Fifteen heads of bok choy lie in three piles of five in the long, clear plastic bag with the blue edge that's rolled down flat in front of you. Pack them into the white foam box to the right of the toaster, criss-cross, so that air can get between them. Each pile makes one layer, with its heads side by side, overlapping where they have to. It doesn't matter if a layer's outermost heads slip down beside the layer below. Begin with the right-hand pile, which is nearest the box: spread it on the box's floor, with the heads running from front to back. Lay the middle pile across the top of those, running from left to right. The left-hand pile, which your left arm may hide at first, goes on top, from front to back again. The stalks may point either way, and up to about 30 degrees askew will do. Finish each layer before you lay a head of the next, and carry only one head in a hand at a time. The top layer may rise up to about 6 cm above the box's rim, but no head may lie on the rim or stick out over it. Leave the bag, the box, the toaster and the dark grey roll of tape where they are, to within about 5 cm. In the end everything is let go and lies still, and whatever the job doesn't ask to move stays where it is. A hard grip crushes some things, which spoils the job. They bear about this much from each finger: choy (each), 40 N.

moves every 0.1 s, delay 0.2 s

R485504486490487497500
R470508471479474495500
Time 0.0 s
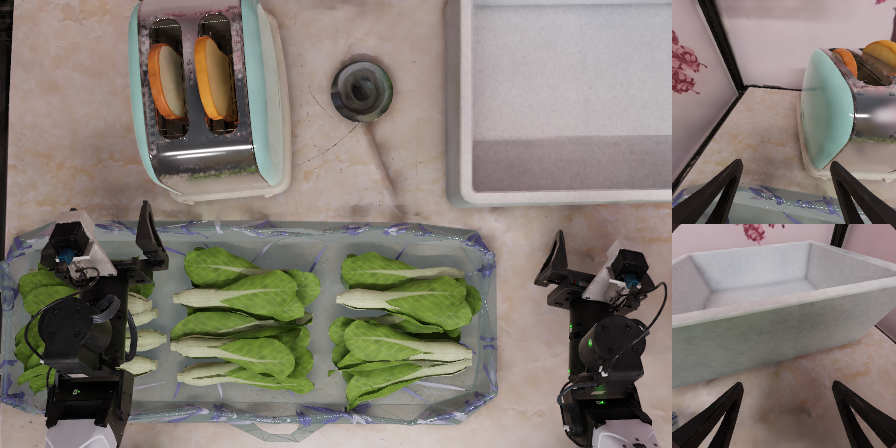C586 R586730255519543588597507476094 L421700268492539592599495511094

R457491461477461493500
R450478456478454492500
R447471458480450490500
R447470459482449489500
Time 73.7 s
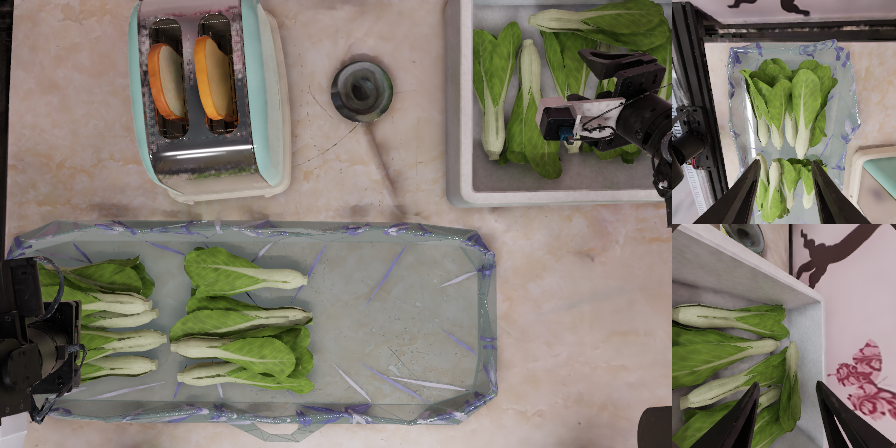C586 R573705305457568560504435576060 L407697224482598499495501600056

R443484436488506502500
R444485435488507502500
R444488435488507502495
R444490435487508502495
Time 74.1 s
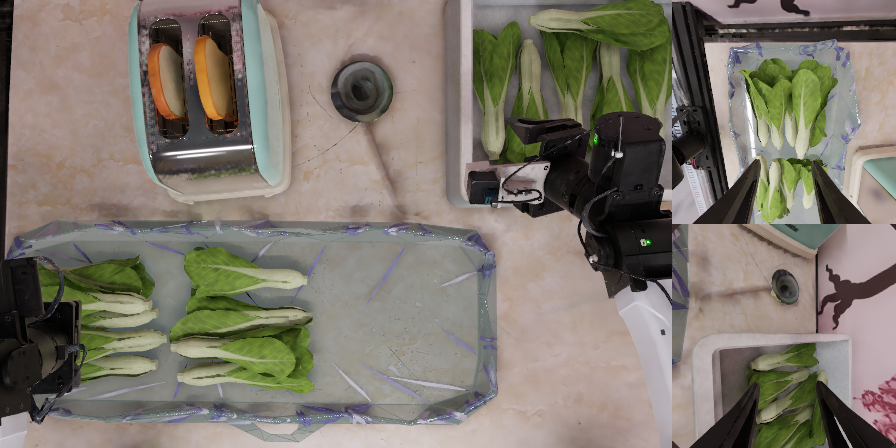C586 R551703283457575551505446584060 L407697224482598499495501600056

R444492437487508502500
R443494439487509502500
R442498441487508502500
R442500442487508502500
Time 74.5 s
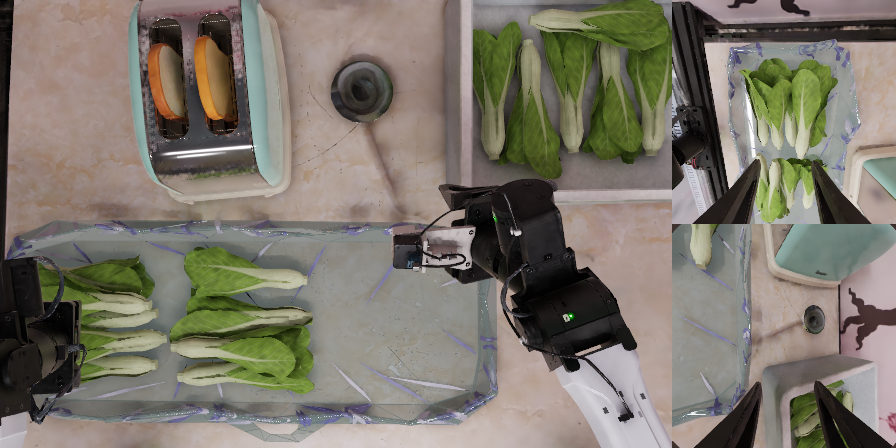C586 R529703262457580541506457590056 L407697224482598499495501600056

R442502443487508502500
R442502444487509502500
R440503446486508502500
R437504449486508501500
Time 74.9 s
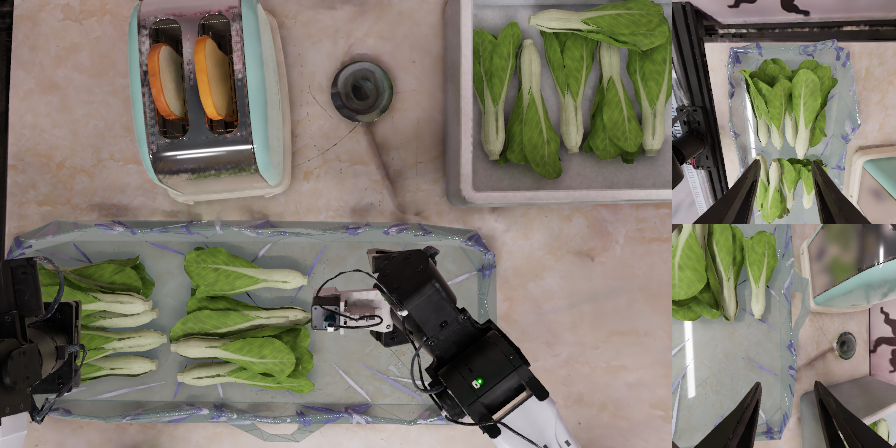C586 R507705241457585531506469595056 L407697224482598499495501600056

R438506452487507501500
R441506452487506500500
R449503460490504501500
R455500469493502501500
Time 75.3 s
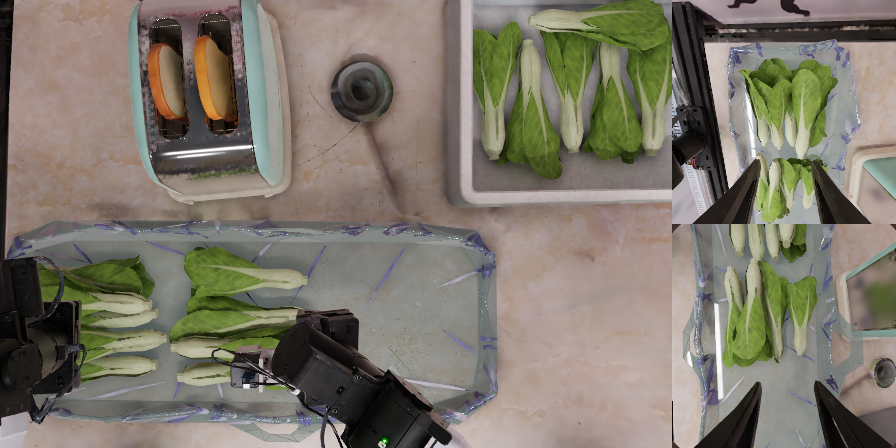C586 R485708222457588520506481598056 L407697224482598499495501600056

R475498483496502501500
R491497494498503500500
R501497500499503500500
R502496502
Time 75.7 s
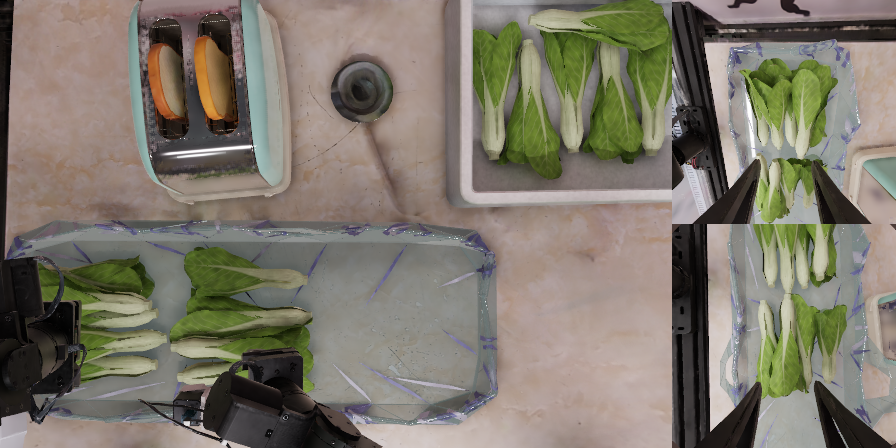C586 R473709212456589515506487599056 L407697224482598499495501600056

R502495503
R502495503
R501495502
R501495502
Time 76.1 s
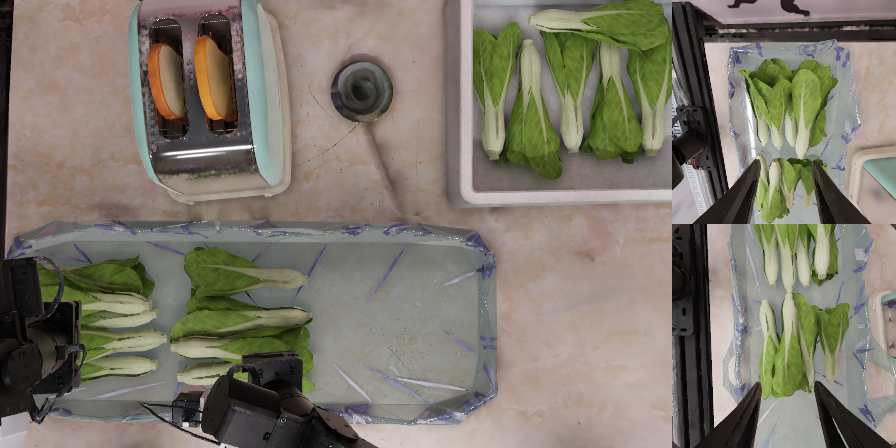C586 R474709212457589515507487599056 L407697224482598499495501600056

R500496502
R501497502
R500497502
R500497501
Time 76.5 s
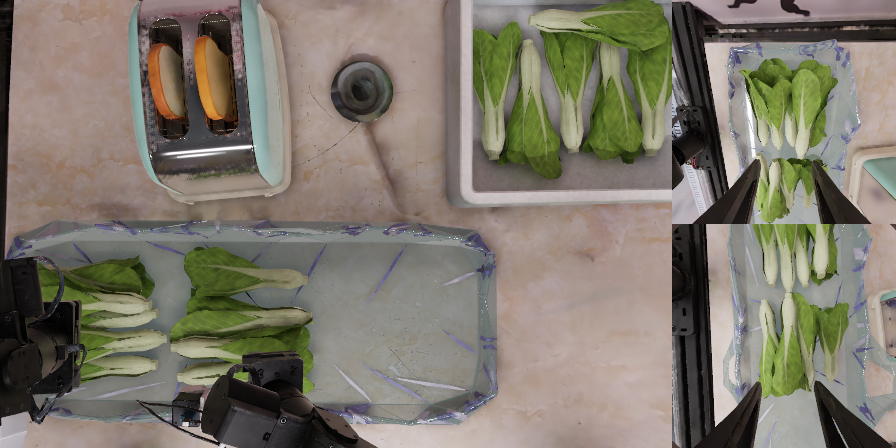C586 R474709212457589515508487599056 L407697224482598499495501600056

R500498500
hold
hold
R491508504501500502495
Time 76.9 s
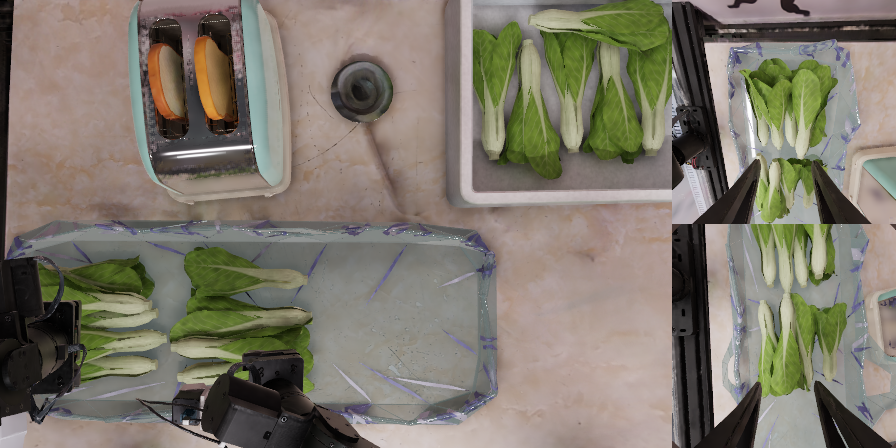C586 R474708213457589515508487599056 L407697224482598499495501600056

R482518509502500503495
R474535513502500503492
R470552514501501502494
R471558512500500500500
R474555510
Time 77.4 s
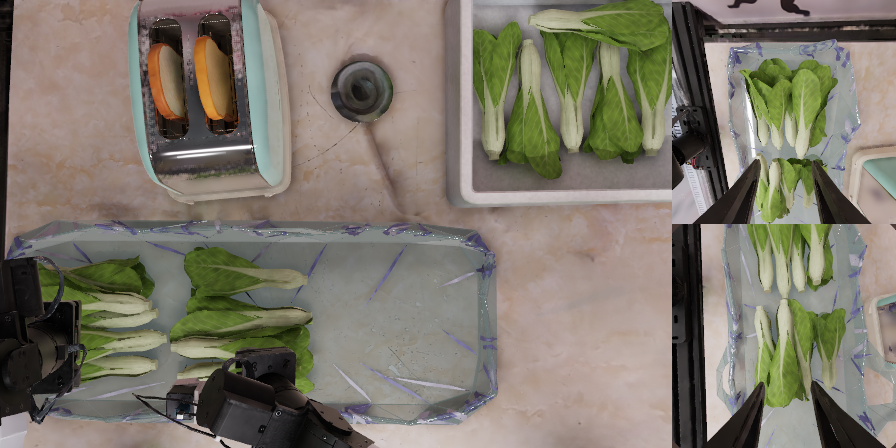C586 R469715215455588516509486599047 L407697224482598499495501600056

R478546508500500500500
R479538507
R481529506
R483523504
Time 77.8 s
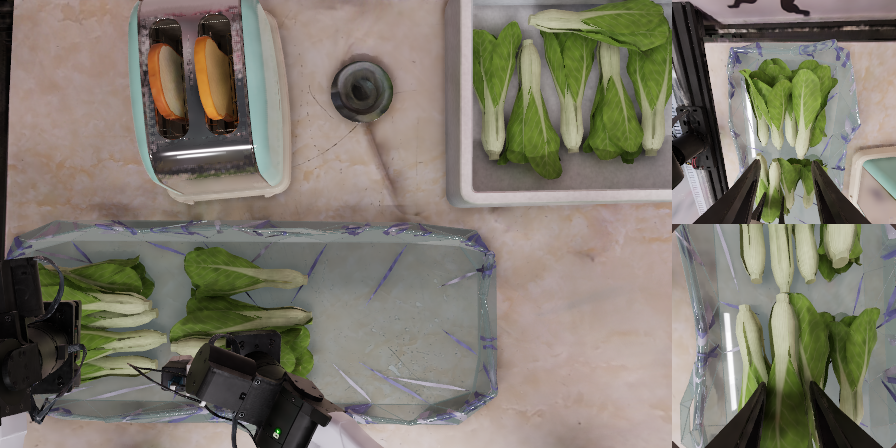C586 R464731218458590515509487599047 L407697224482598499495501600056

R487519502
R489519501
R491522500500499501495
R491526500500499501495
